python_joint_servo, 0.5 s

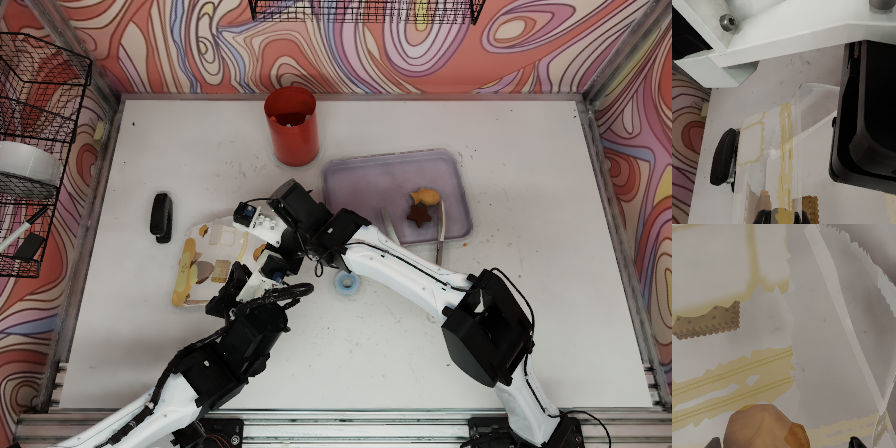R joints 50 130 106 -31 -17 -15, 332 165 82, 13 61 -78, 95 -31 -8, 57. L joints -46 61 24 -1 -53 14, 276 206 135, 90 21 -37, -10 -75 -66, 12. Camera 34 34 906, 39 0 -92, 0 -100 0
right.servo_j([0.878, 2.264, 1.851, -0.545, -0.290, -0.260])
right.gripper.move(0.057)
left.servo_j([-0.810, 1.056, 0.412, -0.011, -0.932, 0.239])
left.gripper.move(0.012)

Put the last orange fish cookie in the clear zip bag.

right.servo_j([0.891, 2.279, 1.864, -0.515, -0.269, -0.262])
right.gripper.move(0.065)
left.servo_j([-0.815, 1.047, 0.417, 0.007, -0.920, 0.242])
left.gripper.move(0.000)
